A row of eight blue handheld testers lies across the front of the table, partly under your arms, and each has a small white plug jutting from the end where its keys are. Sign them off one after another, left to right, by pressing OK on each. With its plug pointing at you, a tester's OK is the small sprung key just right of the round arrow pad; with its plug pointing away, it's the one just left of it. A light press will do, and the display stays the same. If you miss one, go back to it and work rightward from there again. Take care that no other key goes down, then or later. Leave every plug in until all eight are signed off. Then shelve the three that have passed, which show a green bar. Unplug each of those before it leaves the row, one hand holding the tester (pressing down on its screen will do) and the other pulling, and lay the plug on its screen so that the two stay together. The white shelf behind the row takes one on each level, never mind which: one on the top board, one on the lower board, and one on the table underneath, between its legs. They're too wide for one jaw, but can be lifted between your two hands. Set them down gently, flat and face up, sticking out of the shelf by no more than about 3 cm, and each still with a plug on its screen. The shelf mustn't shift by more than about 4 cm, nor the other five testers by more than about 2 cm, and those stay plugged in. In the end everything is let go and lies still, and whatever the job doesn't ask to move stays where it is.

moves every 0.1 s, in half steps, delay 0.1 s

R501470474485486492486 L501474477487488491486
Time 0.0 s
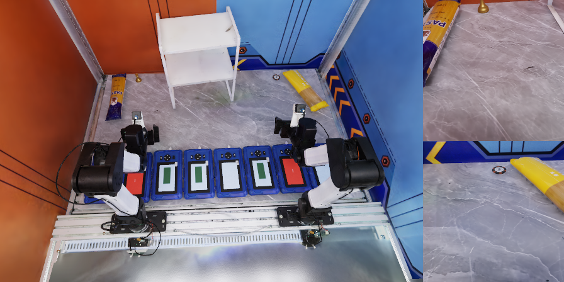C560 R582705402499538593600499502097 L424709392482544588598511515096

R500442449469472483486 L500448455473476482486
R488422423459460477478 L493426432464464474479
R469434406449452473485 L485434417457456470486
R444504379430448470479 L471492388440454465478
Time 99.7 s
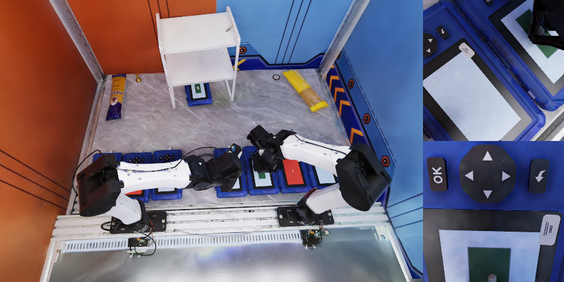C560 R550721347498600508599502511025 L518702336541585534582482446000

R498460506 L513520488496480504500
R496440507 L541526475498484506500
R494440510 L544524475499486504500
R508454531502502513500 L548524476500484503500
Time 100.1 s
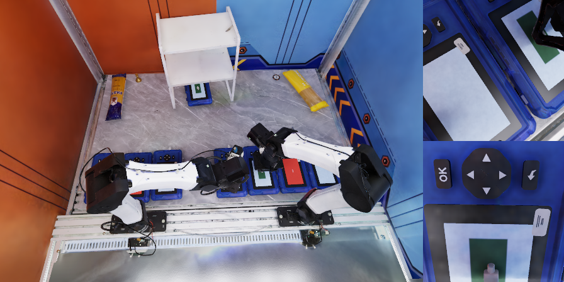C560 R549716348497600509599502511025 L523705332538586534585482450000

R523472547496502523500 L551522478500482503500
R523480547494500524500 L547518483503484503500
R513478554498492533505 L550524477502484504500
R502476561497486540505 L547528477502482504500
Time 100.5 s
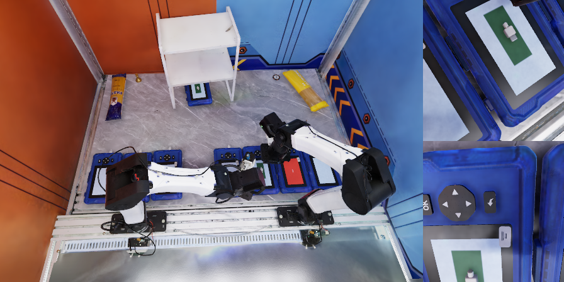C560 R556714354490599506599510505027 L533707327538586536587481454000

R501478557498488536500 L540524482502482504500
R501478562498486538500 L543528479502482507500
R500478564500484543500 L544530477502482507500
R499480558501486538500 L537526482502484507500
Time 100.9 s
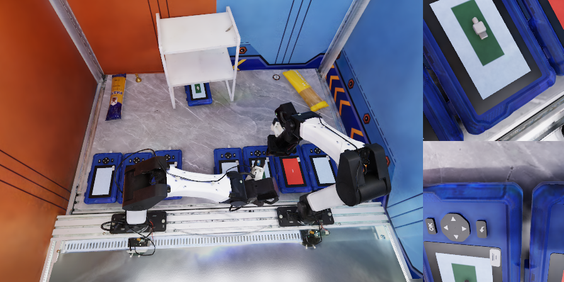C560 R560712363473596503596526504030 L543709323537585537589480459000

R502478561501486541506 L537532476503484508500
R502476561498486544506 L538534475502484510500
R499476555500488540500 L533530481503484508500
R505476555500490540500 L509550492503488508500
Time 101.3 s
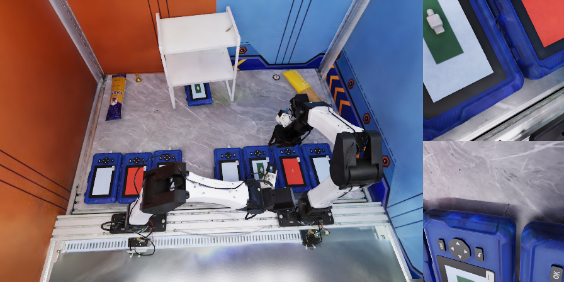C560 R564710373458591502591542503035 L554711318536585538590479462000

R500476545500488540500 L485562508504490511500
R501476547497490540500 L478568515504492511500
R499480531499492531500 L480560514505494510500
R494480524499492528505 L479554511505494510500
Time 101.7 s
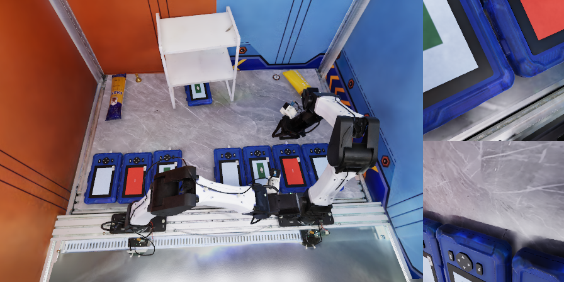C560 R567709381445584500584554505035 L554716317534586538591480463000

R493480520499492526505 L482542511503494508500
R496482526497494524500 L484540512505494507500
R499484523499496523500 L481540512503494508500
R498484517497498521500 L478542513505494510500
